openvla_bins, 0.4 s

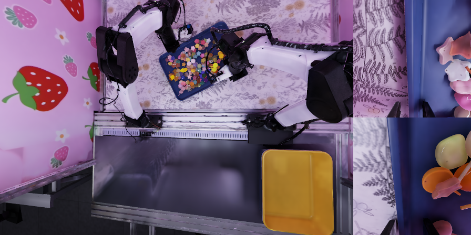R 261 -208 655, 18 1 98, -43 -90 9, 29. L -20 -356 706, 18 2 98, 42 90 -10, 24. Camera 701, -17 -2 -98

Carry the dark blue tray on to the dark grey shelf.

128 128 128 128 128 128 76 128 128 127 129 128 129 66
